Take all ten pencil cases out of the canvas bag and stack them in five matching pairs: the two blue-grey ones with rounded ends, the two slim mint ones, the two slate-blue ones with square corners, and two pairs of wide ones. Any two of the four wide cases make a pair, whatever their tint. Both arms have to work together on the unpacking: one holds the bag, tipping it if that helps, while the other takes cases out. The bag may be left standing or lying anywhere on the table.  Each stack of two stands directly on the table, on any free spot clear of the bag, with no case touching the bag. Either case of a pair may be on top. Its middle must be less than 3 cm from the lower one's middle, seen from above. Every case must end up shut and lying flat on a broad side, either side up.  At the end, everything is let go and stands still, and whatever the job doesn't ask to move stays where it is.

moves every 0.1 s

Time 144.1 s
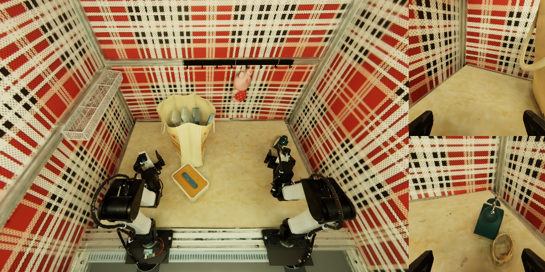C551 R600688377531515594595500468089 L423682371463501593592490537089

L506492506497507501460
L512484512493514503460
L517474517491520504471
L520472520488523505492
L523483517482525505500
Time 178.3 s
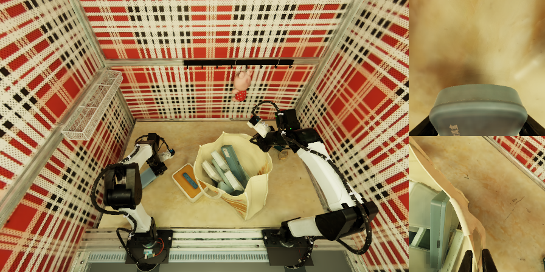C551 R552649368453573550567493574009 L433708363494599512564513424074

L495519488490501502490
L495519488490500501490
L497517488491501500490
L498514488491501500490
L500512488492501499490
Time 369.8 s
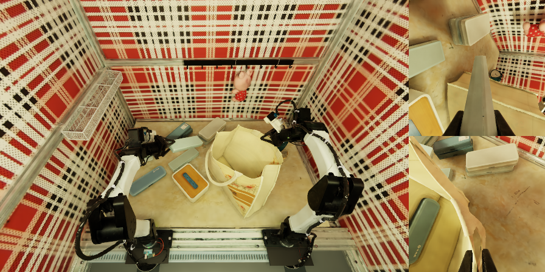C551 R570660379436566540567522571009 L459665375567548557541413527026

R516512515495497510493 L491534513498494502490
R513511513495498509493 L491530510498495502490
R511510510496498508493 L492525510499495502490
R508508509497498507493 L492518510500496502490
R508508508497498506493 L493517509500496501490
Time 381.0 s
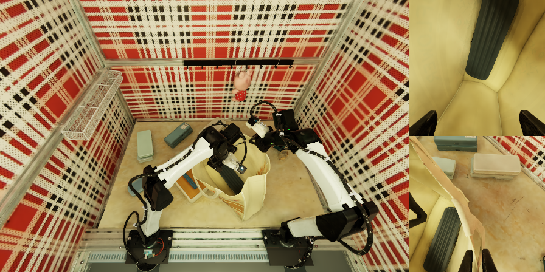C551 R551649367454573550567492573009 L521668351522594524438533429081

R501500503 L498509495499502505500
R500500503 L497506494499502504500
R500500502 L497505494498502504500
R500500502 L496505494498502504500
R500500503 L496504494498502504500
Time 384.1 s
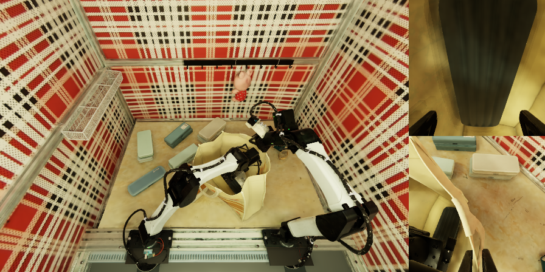C551 R551649368455573551567491573009 L535701351503597525417516446081

L506501503
L505500503
L505500503
L505500503
L505500503
L503500502
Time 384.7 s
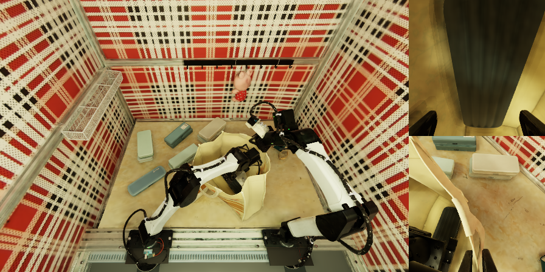C551 R551649368455573551567490573009 L536702352503596526417517447081

L502500501
hold
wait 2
L497504498500500500507
L494508496501500499507
L492513495
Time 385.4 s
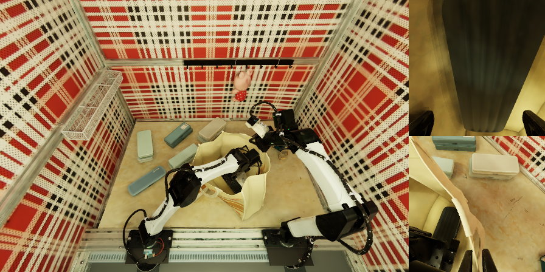C551 R551649368455573551567490573009 L535706351502597526417516447088

L491511495
L498500501503500495500
L502496505503500494500
L502491505503500494500
L501493505502500495500
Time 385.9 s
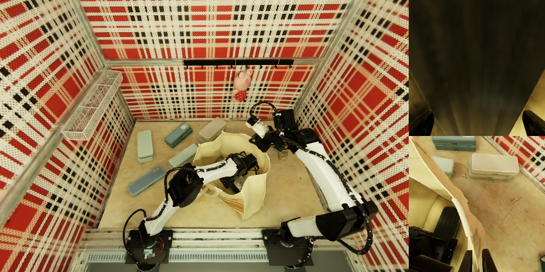C551 R551649368455573551567490573009 L535712351503596526417517447088

L498496504502500497500
L497498503
L497499503
L497500504
L497501504
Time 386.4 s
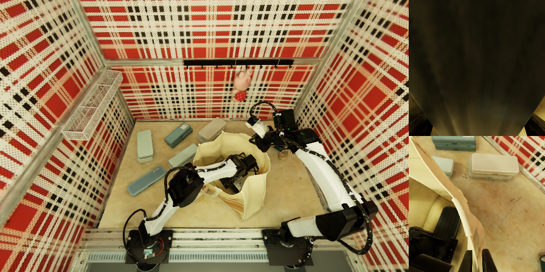C551 R552649368455573551567490573009 L535714351504596527416518448088

L497502505
L497502504
L497501504
L497501504
L497500504
L497500504
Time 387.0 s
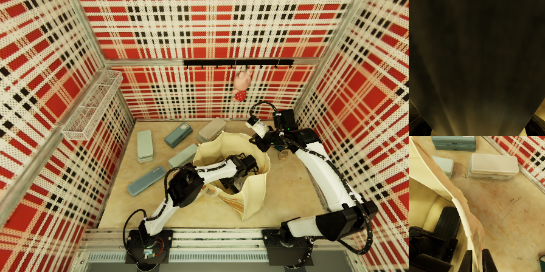C551 R552649368455573551567490573009 L535714351504596527416518449088

L497500504
L497500504
L498500503
L498501502
L498501501
L498501501
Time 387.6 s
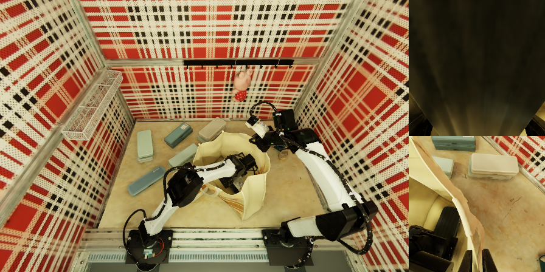C551 R552649368455573551567490573009 L535714352505596528417520448088

hold
hold
hold
L498501500499500500460
L498501500499500500460
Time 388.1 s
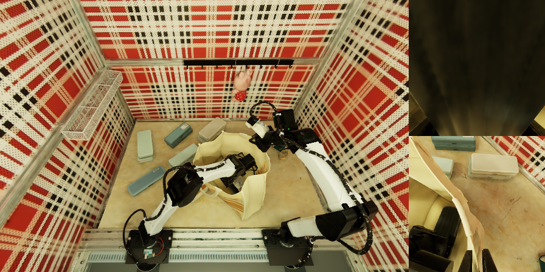C551 R552649368455573551567490573009 L534714353505596528417520448074

L499500499499500500460
L499500498499500501460
L496490496499500501460
L493480494
L491470492
L490460490
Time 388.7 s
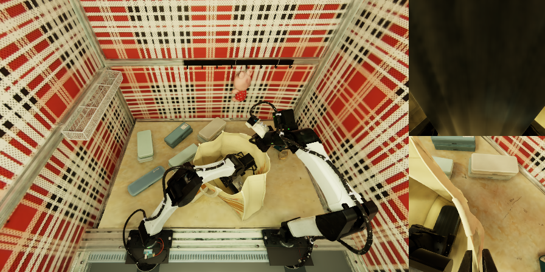C551 R552649368455573551567489573009 L533712352504596528417519448074

L490451488498500497490
L490448487497500494490
L489448484492500488490
L487450481487499484490
L485452477483499481490
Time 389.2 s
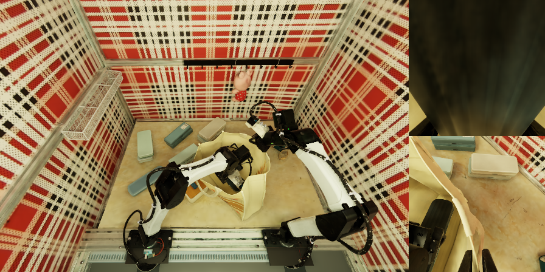C551 R552649368455573551567489573009 L528697350515596522421525444074

L486453475481499480490
L488450472481500479490
L489447470481500478490
L488442469481499477490
L486437468481499476490
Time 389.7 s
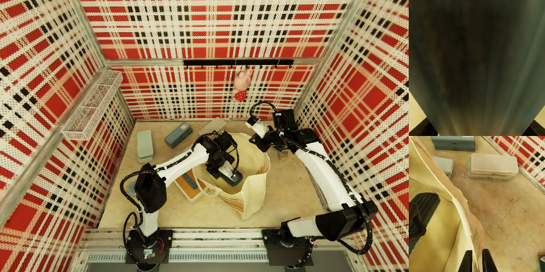C551 R552649368455573552567489573009 L521680346538592506431533435074

L486431466482498476490
L487426463483497477490
L491423459486496479490
L494419458488496480490
L498437467491497485490
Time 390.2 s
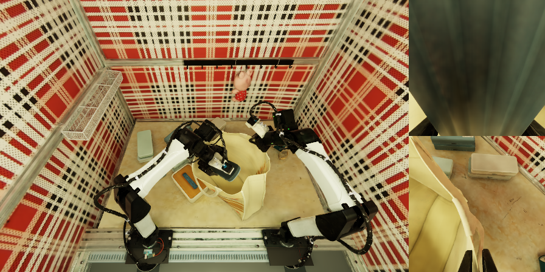C551 R552649368455573552567489573009 L516656338559580499444540427074

L495437467493496486490
L492437467493494488490
L488428465495492487490
R498500499 L484418462497491486490
R498500499 L486439467497494489490
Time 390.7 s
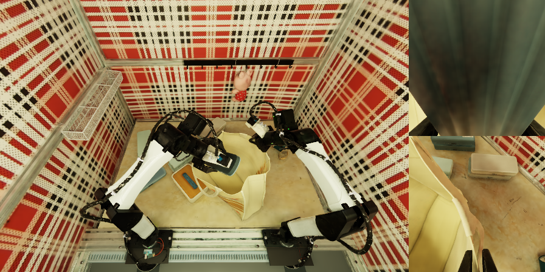C551 R552649368455573552567489573009 L512633331570571505459547422074

L480445467497492491490
L473451469496489493490
L479461475496491495490
L485472480498494496490
L491487485497497498490
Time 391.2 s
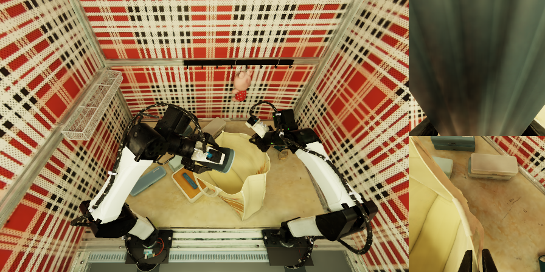C551 R552649368455573552567489573009 L506618325575565512471549418074

L496496490
L498495492
L499494493
L499494494
L499494495
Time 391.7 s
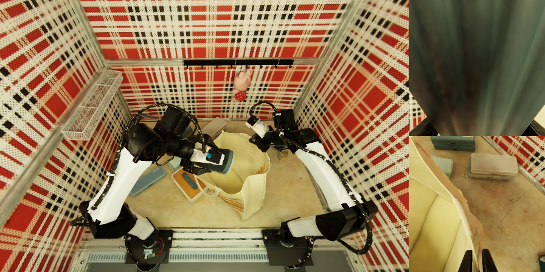C551 R552649368455573552567489573009 L505618323574566511471546416074

L500495497
L499496498
L499496499
L499498499
hold
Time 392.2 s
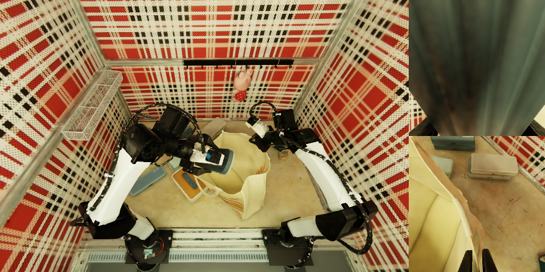C551 R552649368455573552567489573009 L505617322575565511472547416074

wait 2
L501501502
L501502502
L501502501
R499500499 L501502502
R499500498 L501502501
R498500498 L501501501
R498500498 L501501501
R498500498 L501501501
R499500498 L501501501
R498500498 L501501501
R498500498 L486498502500494501490
R498500498 L472495502499488501490
L467494501499486501490
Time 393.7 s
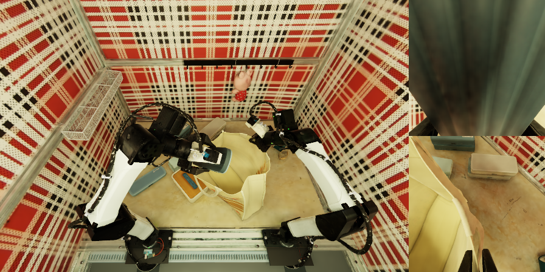C551 R552649368456573552567489573009 L502616323574565515476547415074

L460503502497483503490
R499500499 L459514504495483505490
R499500499 L462522508493483506490
R498500498 L465526511493484507490
R498500498 L467528511493485507490
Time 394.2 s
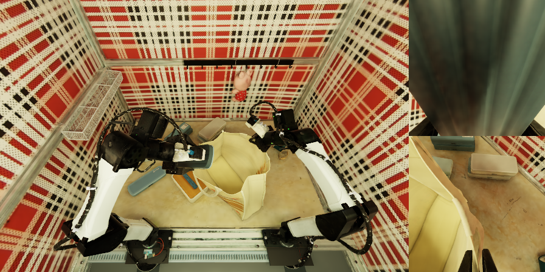C551 R552649368456573552567489573009 L487621327566570527492542410074

R498500498 L466528511493485507490
L465529510494485507490
R498500498 L465528509494486508490
R499500499 L464529509494487508490
L475519505497492506490
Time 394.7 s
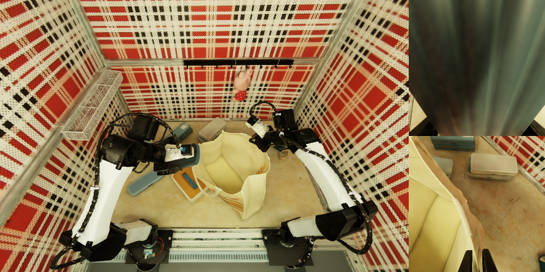C551 R552649368456573552567489573009 L474633333553578532508533406074

L475521504496492506490
R498500498 L473522504495492507490
R498500498 L466526507494489508490
R498500498 L475519505495492506490
R498500498 L475521503494493507490
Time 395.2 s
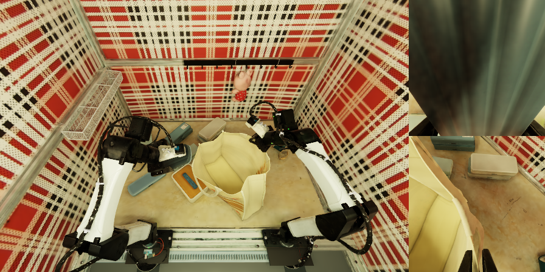C551 R552649368456573552567489573009 L464642336543584533517528406074

R498500498 L473523503494492507490
R498500499 L466530505491489509490
L465534506490489509490
L467534507491490510490
L468536508490490510490
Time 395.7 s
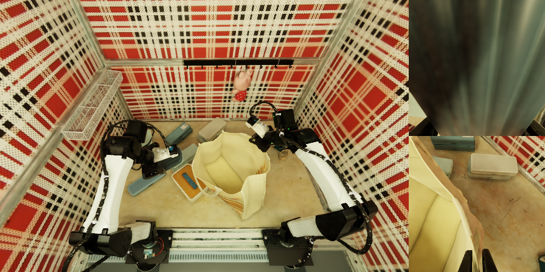C551 R552649368456573552567489573009 L453653339530591528529520406074

L470537509490490510490
L470537509491490510490
L470538509491490511490
L471538508491490511490
L471539509490489511490
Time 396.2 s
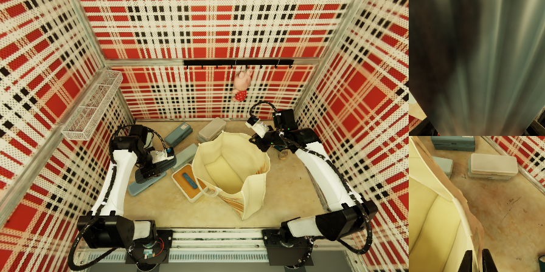C551 R552649368455573552567489573009 L442668343515597520537513408074

L471539508490488511490
L478527505493490508490
L478527504493490509490
L477530503493490509490
L474538503490488510490
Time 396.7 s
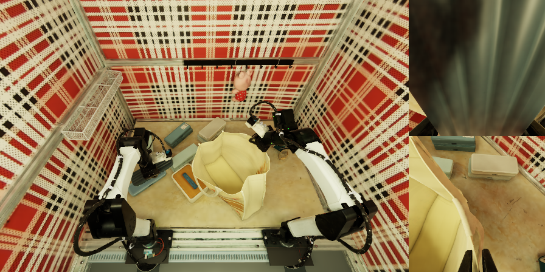C551 R551649369455573551567489574009 L435681346503599512546509412074

L479531501491490508490
L478529502492490509490
L477530501492490509490
L474536500491489510490
L478531498491490509490
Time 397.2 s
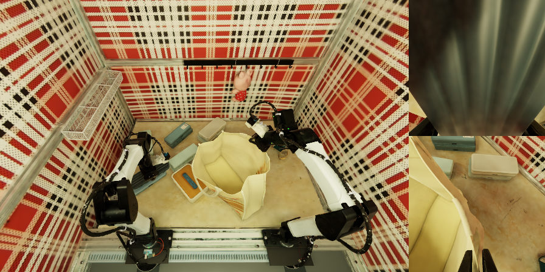C551 R551649368455573551567489574009 L428694348493600502554506416074

L481525498493491508490
L483520498494492507490
L483520496494493507490
L485519494493493506490
L487516493494494505490
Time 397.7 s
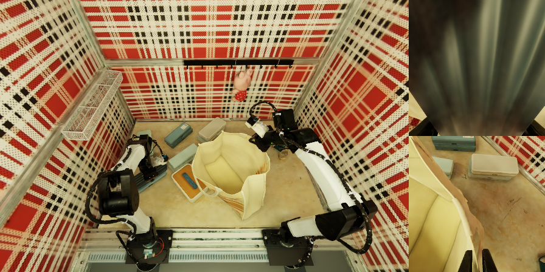C551 R551649368455573551567489574009 L423702350487599498560506420074

L489512494494495505490
L490511493494495504490
L491511492494496504490
L491510492494496504490
L491510491494496504490
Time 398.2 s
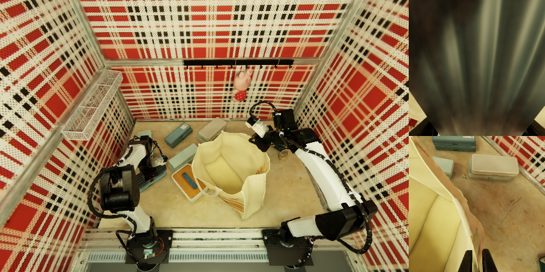C551 R551649368455573551567489574009 L421705351484599496562507422074

L492508490494496503490
L493506489494497503490
L494504489495497502490
L495503489495498502490
L496503489495498501490
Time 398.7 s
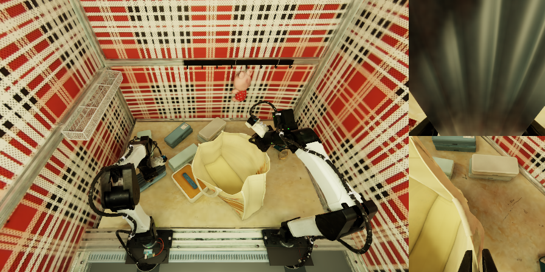C551 R551649368455573551567490574009 L420706351483598495563507423074

L496503489494498501490
L497502489495498501490
L498502490495499501490
L499500493497499501490
L500499496
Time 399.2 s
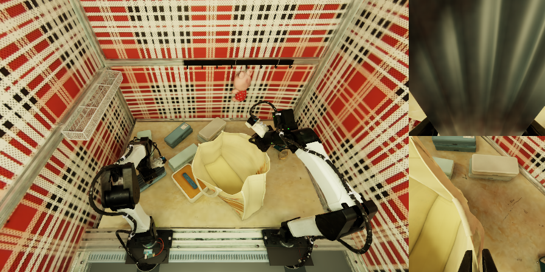C551 R551649368455573551567490574009 L419707349481598491564505424074

L500500498
hold
hold
hold
R507504502498500502492 L501506500501499500490
R513507506497501504492 L502511501502498501490
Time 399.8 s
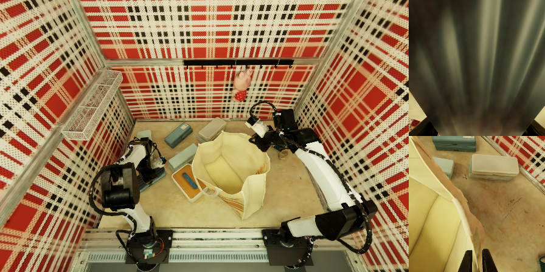C551 R552649369455573551567491573009 L419708348481598490565504424074

R516512509496500506492 L502514502
R517514509495499507492 L501513506503499501490
R513516508496497507492 L500508509504500501490
R511517507496496507493 L500504509504500501490
R506513504498495505493 L501501508504501501516
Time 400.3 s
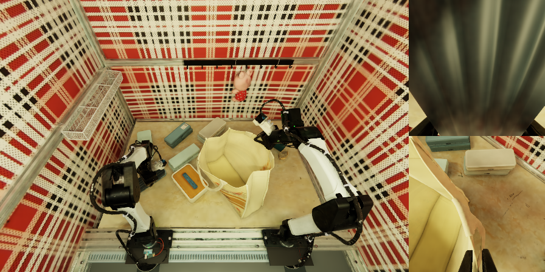C551 R560654373450572548571501571009 L419711347481597489566505425074

R501509501499496503493 L501501507503501501516
R497505498500496502538 L501490506503501500515
R497504497500496501538 L502480506
R497505496499496501526 L503469507
R497506493497497501500 L504460508503501500500
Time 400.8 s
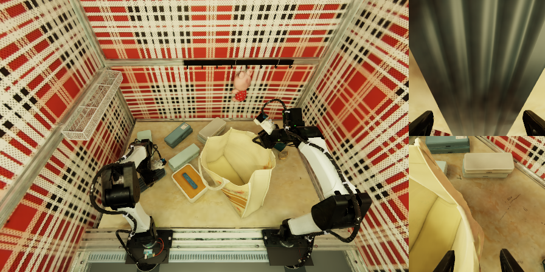C551 R560654375449571549569499572045 L419708348480597489566505425088

R500501490496498502500 L509452508503501500500
R504494488496499502500 L513448506
R507487486497499502500 L515446504
R509480486 L511446499
R510475486 L507445495
